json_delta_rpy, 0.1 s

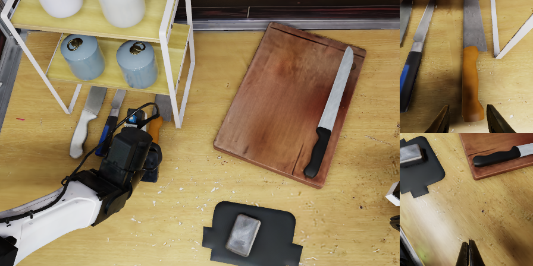R 177 -331 127, 34 47 -81, 79 -61 -2, 0. L 346 161 59, 69 -7 -72, -10 -99 -1, 41. Camera -3 -5 855, 44 5 -90, 3 -100 -4

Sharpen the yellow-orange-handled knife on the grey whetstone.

{"left": {"position": {"x": 3.3, "y": -0.9, "z": -3.1}, "grip": 0.48}}
